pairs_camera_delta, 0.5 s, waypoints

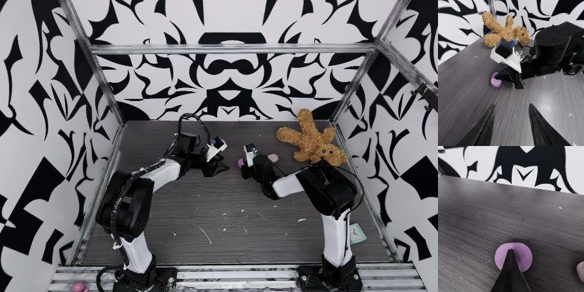R 117 68 1013, -34 -36 87, 93 -27 25, 0. L 18 68 884, 84 10 53, 34 66 -67, 54. Camera 879, 1 -62 -78

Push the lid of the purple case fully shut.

R: position x=+6 y=+18 z=+6 rotation rx=-4.4 ry=+2.1 rz=-1.7 grip=+1 | L: position x=+0 y=+0 z=+0 grip=+1
